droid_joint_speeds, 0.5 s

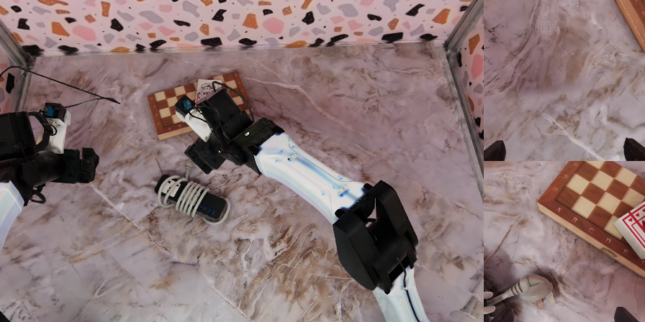R joints 41 129 107 -32 -5 -9, 435 75 94, 41 44 -80, 77 -64 4, 80. L joints 11 91 64 -32 9 15, 391 351 122, 55 -7 -84, -12 -99 1, 90. Camera 26 -2 877, 42 0 -91, -3 -100 -1

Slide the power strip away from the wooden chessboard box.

[0.13, -0.14, -0.08, -0.29, -0.03, -0.08, 0.02, 0.00, 0.00, 0.00, 0.00, 0.00, 0.00, 0.02]
